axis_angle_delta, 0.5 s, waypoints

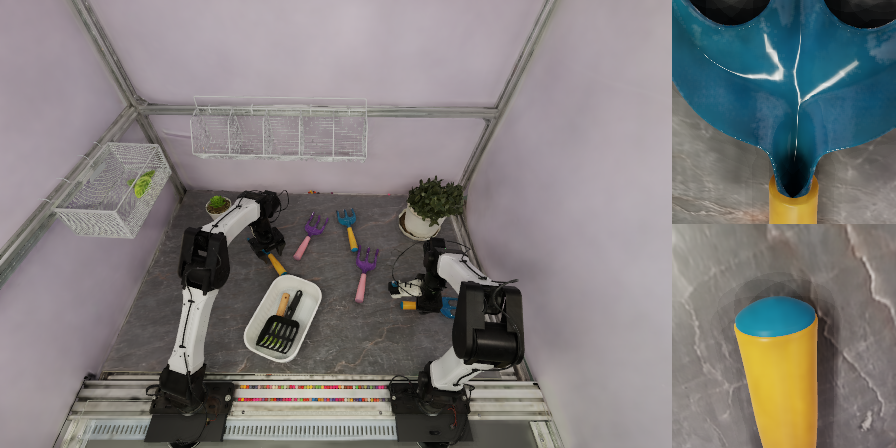R 251 -330 41, -3 -1 -100, 99 -13 -3, 55. L 422 159 35, -14 -11 -98, 59 -80 0, 51. Camera -120 -46 889, 63 -2 -78, 0 -100 2

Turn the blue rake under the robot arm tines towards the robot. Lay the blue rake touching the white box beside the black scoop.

right position: 0.6 -0.2 -2.2; rotation: 0.02 -0.96 0.27 1.6; gripper: 5.6
left position: -0.3 -0.3 -1.6; rotation: 0.71 0.47 -0.52 0.4; gripper: 5.2
